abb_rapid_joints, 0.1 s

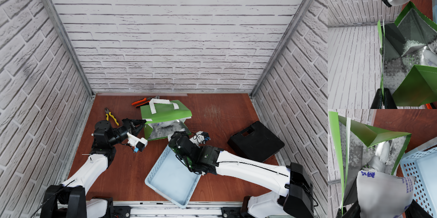R joints 62 85 65 -26 37 110, 276 -7 204, 79 21 -58, -50 -33 -80, 50. L joints -3 70 33 33 50 96, 336 153 244, 59 -80 -6, -1 7 -100, 2. Camera -103 59 886, 63 0 -78, 1 -100 1
T_ROB_R: MoveAbsJ [62.3,84.6,65.4,-25.9,37.2,110.2], vmax, fine, tool0;
T_ROB_R: g_MoveTo 50.4;
T_ROB_L: MoveAbsJ [-3.4,70.5,32.8,32.7,49.5,96.1], vmax, fine, tool0;
T_ROB_L: g_MoveTo 1.9;

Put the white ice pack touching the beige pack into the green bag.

T_ROB_R: MoveAbsJ [62.4,84.1,67.5,-22.8,42.4,114.8], vmax, fine, tool0;
T_ROB_R: g_MoveTo 22.1;
T_ROB_L: g_MoveTo 0.0;
